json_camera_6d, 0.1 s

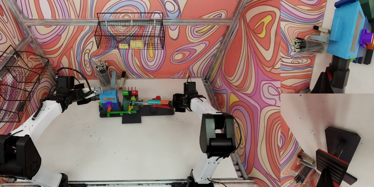R 195 62 973, -35 11 93, -5 99 -14, 0. L -269 -8 879, 35 -15 93, 21 98 8, 0. Camera 880, 0 -64 -77
{"right": {"position": [0.195, 0.062, 0.973], "rotation": [0.937, 0.096, 0.336, -0.052, 0.989, -0.137], "gripper": 0.000}, "left": {"position": [-0.269, -0.008, 0.879], "rotation": [0.915, -0.167, -0.368, 0.208, 0.975, 0.075], "gripper": 0.000}}

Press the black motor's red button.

{"right": {"position": [0.197, 0.090, 0.982], "rotation": [0.943, 0.117, 0.311, -0.048, 0.974, -0.221], "gripper": 0.000}, "left": {"position": [-0.270, 0.017, 0.898], "rotation": [0.918, -0.190, -0.348, 0.203, 0.979, 0.001], "gripper": 0.000}}
